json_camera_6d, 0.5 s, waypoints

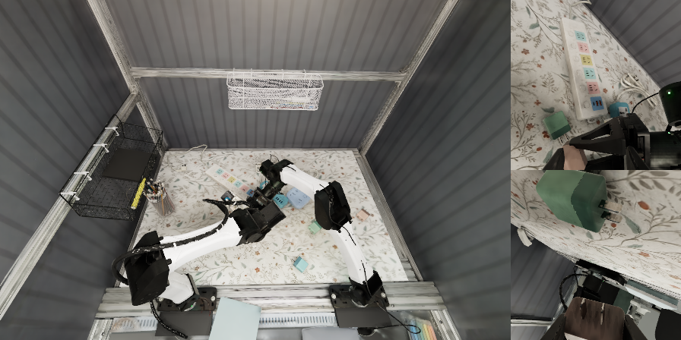R -12 172 877, -65 75 12, 76 65 5, 41. L -39 125 777, -22 -32 92, 70 -71 -7, 48. Camera 887, 1 -63 -78
{"right": {"position": [-0.012, 0.172, 0.877], "rotation": [0.039, -0.126, 0.991, 0.758, 0.650, 0.053], "gripper": 0.041}, "left": {"position": [-0.039, 0.125, 0.777], "rotation": [-0.675, -0.631, -0.382, 0.703, -0.707, -0.075], "gripper": 0.048}}

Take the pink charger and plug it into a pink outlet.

{"right": {"position": [-0.001, 0.133, 0.855], "rotation": [0.027, -0.001, 1.000, 0.623, 0.782, -0.016], "gripper": 0.000}, "left": {"position": [-0.020, 0.125, 0.786], "rotation": [-0.731, -0.497, -0.467, 0.617, -0.774, -0.142], "gripper": 0.047}}
